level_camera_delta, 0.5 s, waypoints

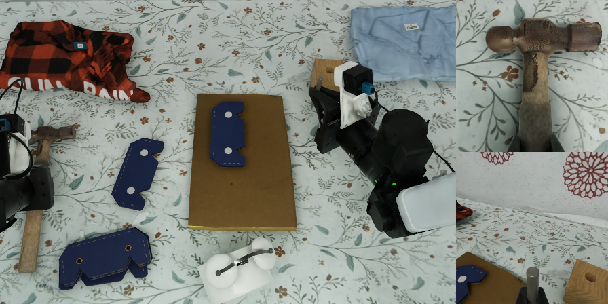R 155 580 425, -47 13 87, 88 1 47, 7. L -321 678 312, -5 81 59, 100 0 8, 23. Camera 696, 1 88 48, 100 -1 0

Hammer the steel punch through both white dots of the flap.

R500500500500500500493 L505445500505503505477
